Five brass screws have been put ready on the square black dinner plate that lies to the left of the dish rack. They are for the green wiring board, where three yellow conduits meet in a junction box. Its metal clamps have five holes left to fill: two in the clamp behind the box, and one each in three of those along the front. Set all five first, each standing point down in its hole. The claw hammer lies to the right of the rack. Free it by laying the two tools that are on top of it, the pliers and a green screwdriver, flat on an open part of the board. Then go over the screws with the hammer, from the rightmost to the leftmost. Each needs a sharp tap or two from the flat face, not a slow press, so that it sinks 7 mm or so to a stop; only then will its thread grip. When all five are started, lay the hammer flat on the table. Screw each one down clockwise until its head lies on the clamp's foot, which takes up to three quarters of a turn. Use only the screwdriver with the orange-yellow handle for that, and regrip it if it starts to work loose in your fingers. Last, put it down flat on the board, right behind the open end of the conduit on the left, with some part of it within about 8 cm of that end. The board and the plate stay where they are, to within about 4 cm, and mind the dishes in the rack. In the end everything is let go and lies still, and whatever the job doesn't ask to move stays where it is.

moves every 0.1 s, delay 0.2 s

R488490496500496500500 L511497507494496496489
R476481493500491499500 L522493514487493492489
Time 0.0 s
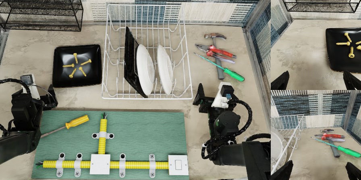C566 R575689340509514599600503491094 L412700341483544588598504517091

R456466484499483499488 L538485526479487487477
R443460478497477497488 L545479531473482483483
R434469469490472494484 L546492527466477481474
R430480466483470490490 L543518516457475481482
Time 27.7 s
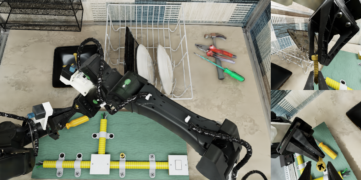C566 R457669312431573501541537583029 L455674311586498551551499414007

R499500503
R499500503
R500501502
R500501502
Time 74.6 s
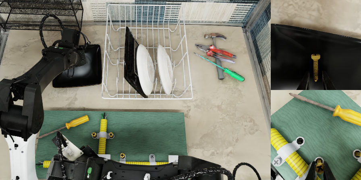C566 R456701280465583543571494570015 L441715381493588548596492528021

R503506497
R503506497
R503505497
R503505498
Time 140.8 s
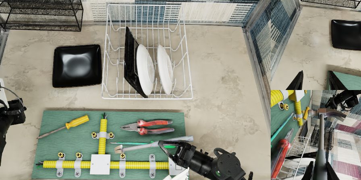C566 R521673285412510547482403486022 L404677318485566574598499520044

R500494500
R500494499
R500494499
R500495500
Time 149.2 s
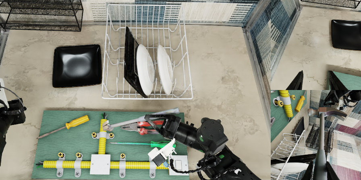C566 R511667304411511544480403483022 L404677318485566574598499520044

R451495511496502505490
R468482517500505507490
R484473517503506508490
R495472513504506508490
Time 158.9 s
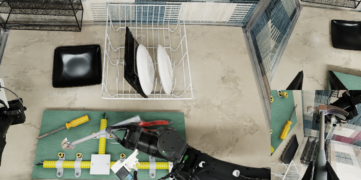C566 R483666293406508534487402486022 L404677318485566574598499520044

R500502498
R499498499
R499498499
R499498499
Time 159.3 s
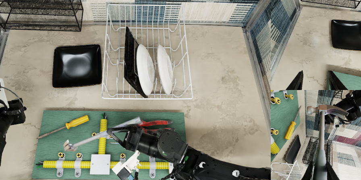C566 R483668293406510534485402487022 L404677318485566574598499520044

R500498500
R500498501
R500498501
R500498501
R500498501
R500498501
R496563500491500484490
R493628499482500468490
R498556498492501485490
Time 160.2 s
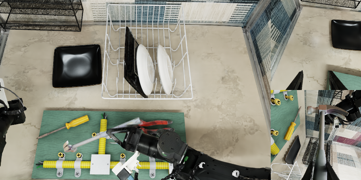C566 R483670293406510534484402487022 L404677318485566574598499520044

R510452495507501510490
R514424493512501515490
R509440497510500513490
R502480500504500504490
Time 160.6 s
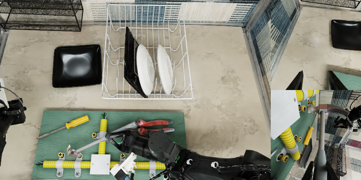C566 R483673292407514534482402489022 L404677318485566574598499520044

R498507501499500497490
R498507501499500496490
R499504501
hold
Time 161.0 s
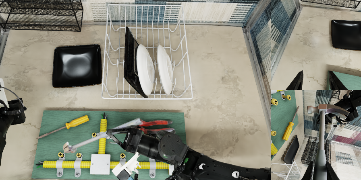C566 R483668292407508535486402486022 L404677318485566574598499520044

R499497501
R499495501
R499494501
R499493501
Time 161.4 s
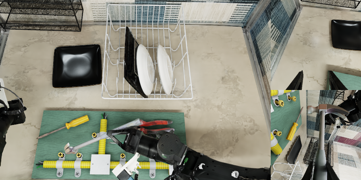C566 R483670292407511534483402487022 L404677318485566574598499520044

R499493501
R499495501
R500496501
R500498500
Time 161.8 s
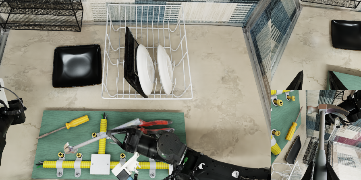C566 R483669292407510534484402487022 L404677318485566574598499520044

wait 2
R486498500499501500490
R471497500498503500490
R457497500496504499490
R454502501494505497490
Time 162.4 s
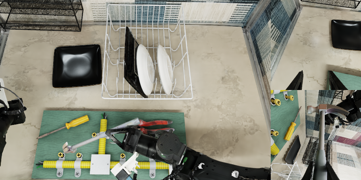C566 R477666291407509534485402486022 L404677318485566574598499520044

R472507504494505497490
R489511506495505497490
R501513506496504497490
R502513504496503497490
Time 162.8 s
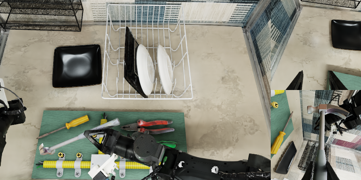C566 R467665291407510536485402487022 L404677318485566574598499520044

R501512502496502497490
R501511502496502498490
R500510501497501498490
R500508500
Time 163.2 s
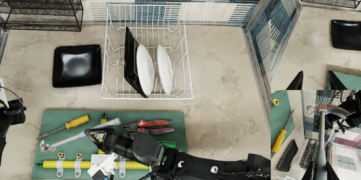C566 R468666292408512538483402489022 L404677318485566574598499520044

R500505499
R501502499
hold
hold
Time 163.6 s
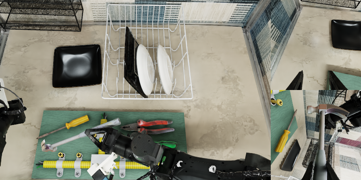C566 R468668292408513538482402491022 L404677318485566574598499520044

R496565499493499485490
R492629500487499470490
R497558499494499486490
R509454497505500509490
R513426493509499512490
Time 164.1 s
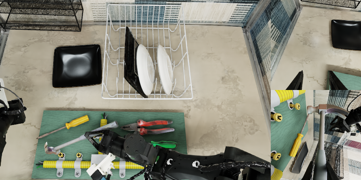C566 R465687294411526538471404499022 L404677318485566574598499520044

R509437494509499512490
R503471497506499506490
R500499498
R499503498502499498490
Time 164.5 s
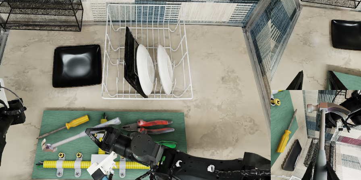C566 R468667292409513539483402493022 L404677318485566574598499520044

R499502498
hold
hold
hold
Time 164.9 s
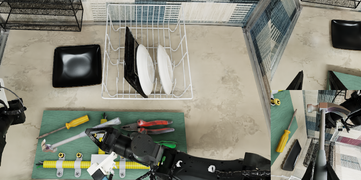C566 R468668292409513539482402491022 L404677318485566574598499520044

hold
hold
hold
hold
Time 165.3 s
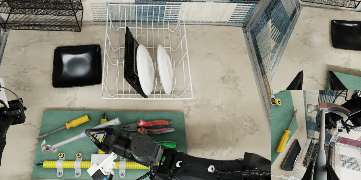C566 R468668292409514538482402491022 L404677318485566574598499520044

R496564500495501485490
R493629501489502469490
R498558500496503486490
R510453499505503509490
R515426497508502512490
R512438499507502512490
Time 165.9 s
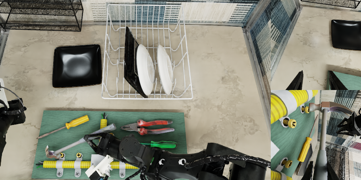C566 R466681292411523539473404494022 L404677318485566574598499520044

R505470501503502507490
R501498501
R501502501
R501501502
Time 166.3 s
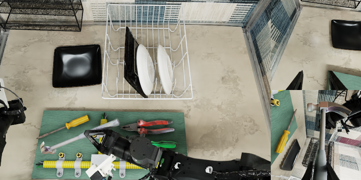C566 R467669291409513540481402490022 L404677318485566574598499520044

R501499502
R501498502
R500497501
R500497501
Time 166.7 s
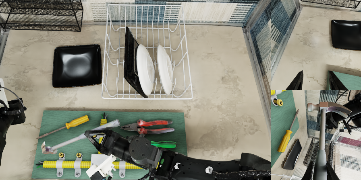C566 R467670291410515541480402491022 L404677318485566574598499520044

R500497501
R500497500
R500497500
R514495510495504503490
R528492520489508506490
R549488531480514511490
R565485540473519515490
R572483540469520519490 L510503499496505504500
R572484536468520521490 L519505498493511507500
